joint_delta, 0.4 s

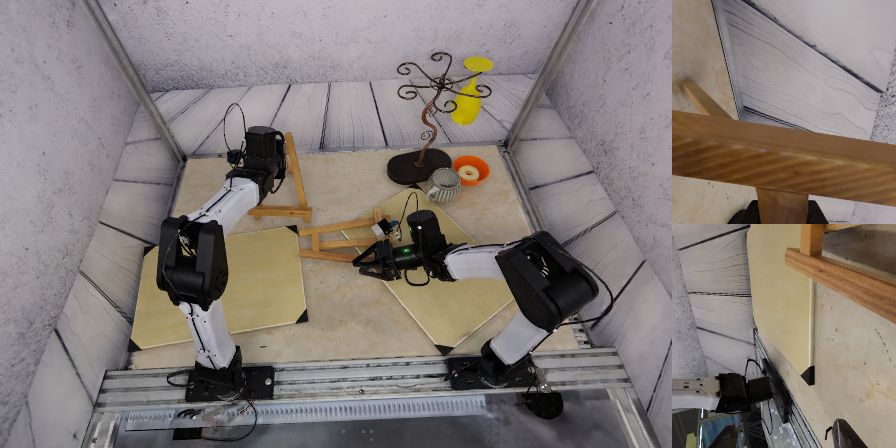R joints 28 95 35 22 -57 59, 245 -15 106, 0 94 -34, -2 -34 -94, 52. L joints -13 110 84 -2 -7 -94, 559 193 212, 88 -10 -46, 45 -5 89, 19. Camera -149 44 891, 56 0 -83, -4 -100 -2

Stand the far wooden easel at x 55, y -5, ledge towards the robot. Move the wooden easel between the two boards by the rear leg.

R500500500500500500501 L509588671447475496481
